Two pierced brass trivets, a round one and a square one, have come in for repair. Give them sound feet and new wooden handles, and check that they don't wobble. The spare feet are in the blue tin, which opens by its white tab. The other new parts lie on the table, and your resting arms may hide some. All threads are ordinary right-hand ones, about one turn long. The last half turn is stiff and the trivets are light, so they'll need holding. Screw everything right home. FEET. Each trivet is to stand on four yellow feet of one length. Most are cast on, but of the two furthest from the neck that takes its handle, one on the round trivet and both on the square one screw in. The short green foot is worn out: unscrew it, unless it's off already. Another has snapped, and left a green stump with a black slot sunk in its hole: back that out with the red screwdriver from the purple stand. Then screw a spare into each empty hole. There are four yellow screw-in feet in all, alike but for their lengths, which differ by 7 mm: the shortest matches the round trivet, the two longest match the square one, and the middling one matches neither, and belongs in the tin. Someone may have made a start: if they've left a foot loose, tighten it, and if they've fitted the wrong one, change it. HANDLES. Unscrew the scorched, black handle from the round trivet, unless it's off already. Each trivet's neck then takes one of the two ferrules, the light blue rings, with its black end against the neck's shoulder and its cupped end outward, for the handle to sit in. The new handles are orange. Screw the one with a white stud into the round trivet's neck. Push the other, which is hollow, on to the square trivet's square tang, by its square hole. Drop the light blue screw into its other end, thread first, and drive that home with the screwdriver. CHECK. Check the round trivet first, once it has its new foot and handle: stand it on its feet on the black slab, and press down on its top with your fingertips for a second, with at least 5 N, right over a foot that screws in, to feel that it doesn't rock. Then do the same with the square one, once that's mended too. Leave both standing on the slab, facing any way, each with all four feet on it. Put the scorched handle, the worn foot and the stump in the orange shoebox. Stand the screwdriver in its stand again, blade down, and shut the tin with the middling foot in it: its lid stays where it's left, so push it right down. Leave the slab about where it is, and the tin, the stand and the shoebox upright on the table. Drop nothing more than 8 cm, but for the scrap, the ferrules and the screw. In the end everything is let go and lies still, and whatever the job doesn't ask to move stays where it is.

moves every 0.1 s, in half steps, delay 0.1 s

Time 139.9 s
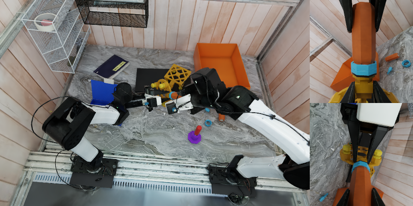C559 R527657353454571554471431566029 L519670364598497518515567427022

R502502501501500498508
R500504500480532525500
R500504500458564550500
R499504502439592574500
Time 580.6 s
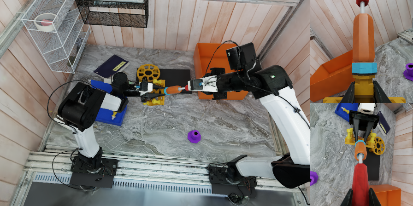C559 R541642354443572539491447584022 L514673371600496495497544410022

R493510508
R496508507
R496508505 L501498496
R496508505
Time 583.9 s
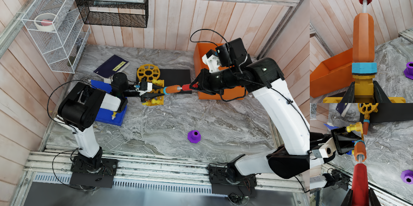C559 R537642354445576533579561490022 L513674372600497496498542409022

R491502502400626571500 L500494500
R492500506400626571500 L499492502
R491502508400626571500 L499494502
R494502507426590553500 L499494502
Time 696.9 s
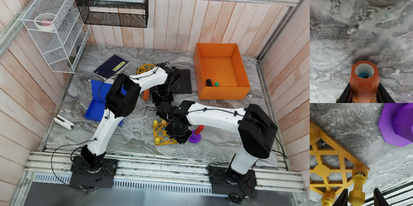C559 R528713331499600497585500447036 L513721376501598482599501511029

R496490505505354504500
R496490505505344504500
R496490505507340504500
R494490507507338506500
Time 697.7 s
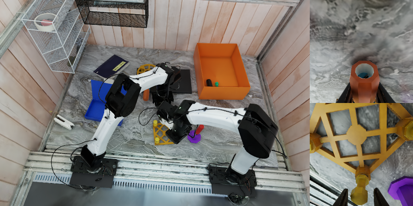C559 R529713330499600497560503580036 L514721376502598482600500510029

R492492506507336506500
R492492506507336506500
R492492506507336506500
R494492507509336505500
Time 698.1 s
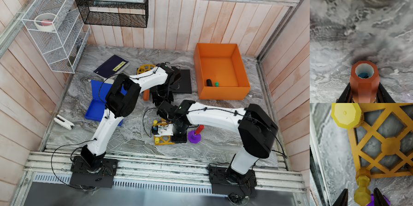C559 R529713330499600497485503599036 L514721376502598482600500509029

R494492507509336505500
R494492507507382504500
R492492506505426506500
R493492504503462505500
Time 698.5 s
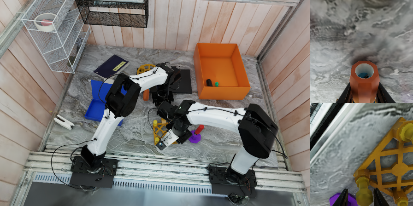C559 R529713331500600498430501571036 L514721376502598482600500509029

R493492504503480505500
R493492504503490505500
R493492504503496505500
R493492504
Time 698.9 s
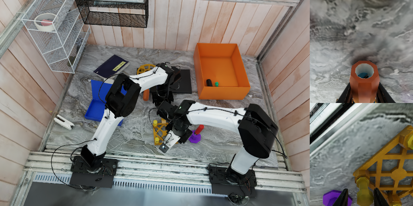C559 R529713331500600498424501565036 L514721376502598482600500509029

R493492504
R494492505
R495492503
R495492503
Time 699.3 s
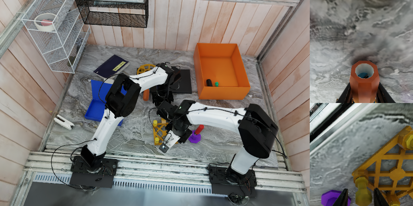C559 R529713331499600498424500565036 L513721376501598482600500509029

R496494501
R496496501
hold
hold
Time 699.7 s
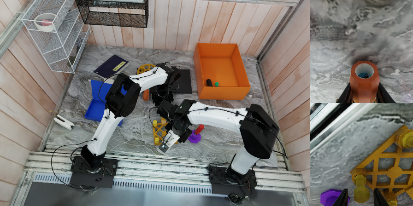C559 R528712331498600499424499565036 L513721376501598482600500509029

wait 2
R500500494504504495500
R499500489507506490500
R502502494507506490495
R504502495505504491495
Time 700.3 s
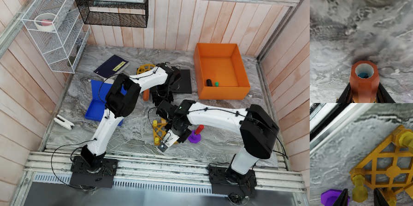C559 R527712331498600501425498566035 L513721376501598482600500509029

R511506497501502490493
R511506497500502492493
R511506497500500492493
R511508497500500492493
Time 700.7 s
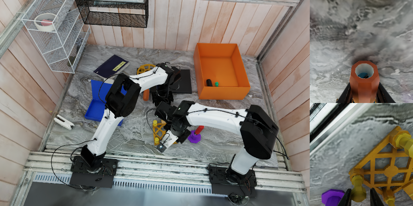C559 R527711331499600502427498568025 L513721376501598482600500509029

R509508497500498492493
R507508496500498494493
R506506495499498496493
R505506497497500497495
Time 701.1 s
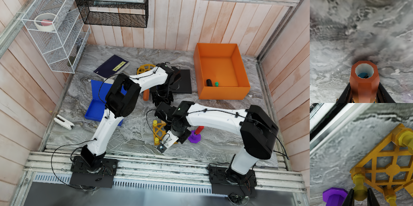C559 R528711331500600503426498567019 L513721376501598482600500509029

R505506497497500497495
R505506497497500497506
R505506497
R507508498
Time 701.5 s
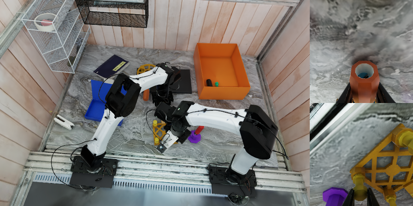C559 R528711331501600503426498567019 L513721376501598482600500509029

R509512498
R513514500
R513516500
R513516500
R513516500
R511514499498544499500
R511512497498590499500
R511512497499628502500
R509510497499648502500
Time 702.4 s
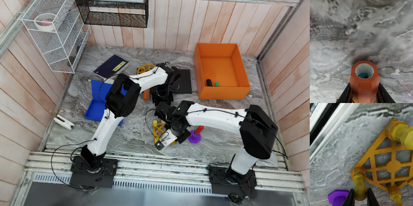C559 R528711331501600503449498586019 L513721376501598482600500509029

R510510495497658503500
R508510494497662503500
R509510492496664505500
R507510492496666505500
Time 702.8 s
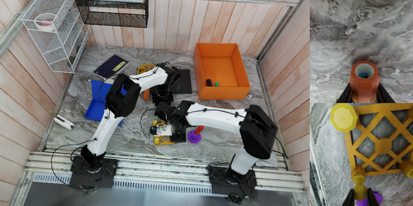C559 R528711332502600504520495598019 L513721376501598482600500509029

R505510491496666507500
R505510491496668507500
R505510491498668508500
R503510490498668508500
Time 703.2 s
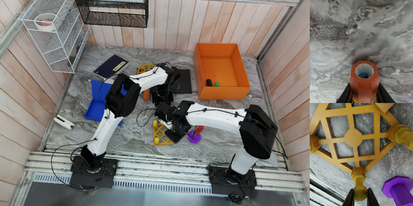C559 R528712332503600504584496554019 L513721376501598482600501509029

R502510492498666508500
R500510494499666510500
R499510496499666510500
R499510496499666510500
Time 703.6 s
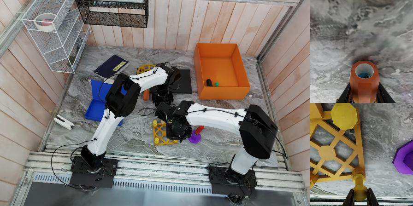C559 R529712332503600503598498479019 L513721376501598482600501509029

R497510497500622508519
R497510497500578506519
R496508499501542504511
R494500505503522505500
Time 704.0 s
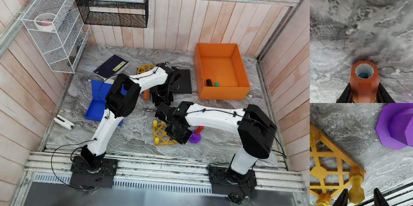C559 R530713330504600500577497436036 L513721376501598482600501509029

R493498508505512506500
R493498508505508506500
R494498507503458505500
R494496507501410502500
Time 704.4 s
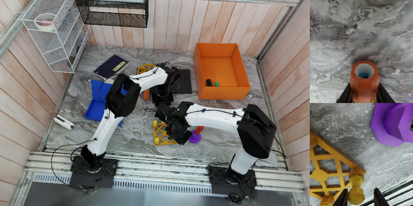C559 R529714331503600500575498434036 L513721376501598482600501509029

R496496505502372501500
R494494505500350500500
R496494505500340500500
R497492503500334500500
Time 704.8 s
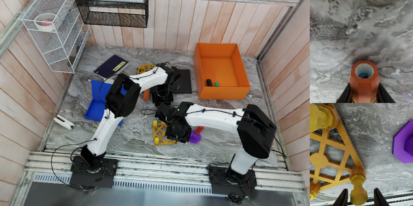C559 R529714331503600500599497490036 L513721376501598482600501509029

R497492503500332500500
R497492503501332498500
R497492503501330498500
R497492503501330498500
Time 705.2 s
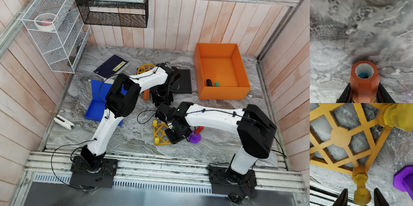C559 R529714330503600500578498562036 L513721376501598482600501509029

R496492505501330498500
R496492505501330498500
R496492505501330498500
R497492503501328498500
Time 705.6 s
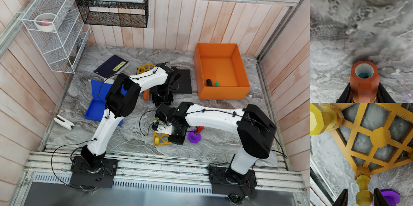C559 R529714330503600500512499599036 L513721376501598482600501509029

R496492505501328498500
R496492505501328498500
R496492505500374500500
R497492503502420501500
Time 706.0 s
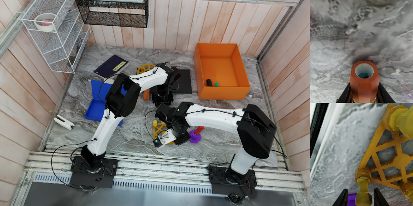C559 R530714330504600501441501581036 L513721376501598482600501509029

R495492503501456502500
R495492503501474502500
R497492503501484502500
R495492503501488502500
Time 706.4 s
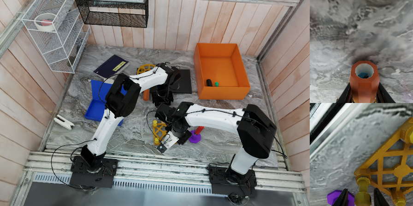C559 R530714330504600502429501570036 L513721376501598482600501509029

R495492503501492502500
R495492503
R495492503
R495494503
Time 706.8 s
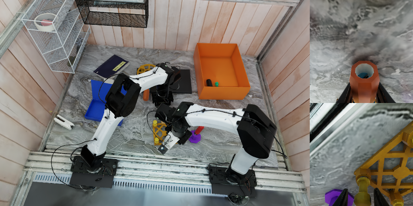C559 R530714330504600502426502567036 L513721376501598482600501509029

R495494503
R495494503
R497494503
R498494501
hold
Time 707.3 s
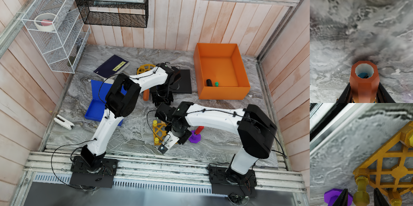C559 R529713331503600502426501567036 L513721376501598482600501509029

hold
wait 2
R501500498500496500500
R501500498500490500500
R502500499500490500495
